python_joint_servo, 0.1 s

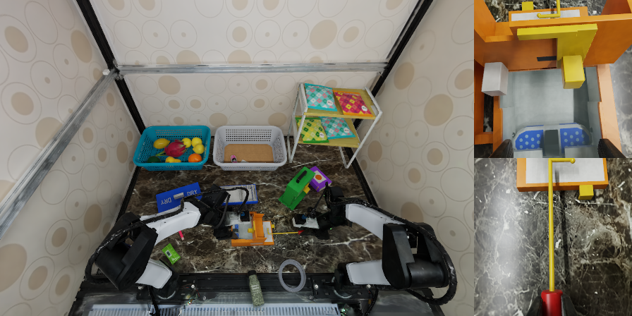R joints 3 79 34 -43 -35 -89, 187 -201 40, -1 58 -82, 100 2 0, 16. L joints -35 82 40 -25 29 51, 192 68 60, -2 -59 -81, -100 3 0, 65. Camera -122 65 875, 64 0 -77, 0 -100 0
right.servo_j([0.049, 1.385, 0.600, -0.757, -0.605, -1.556])
right.gripper.move(0.016)
left.servo_j([-0.618, 1.438, 0.696, -0.440, 0.503, 0.895])
left.gripper.move(0.065)

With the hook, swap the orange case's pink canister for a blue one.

right.servo_j([-0.087, 1.368, 0.607, -0.825, -0.588, -1.668])
right.gripper.move(0.000)
left.servo_j([-0.621, 1.442, 0.699, -0.459, 0.490, 0.894])
left.gripper.move(0.066)
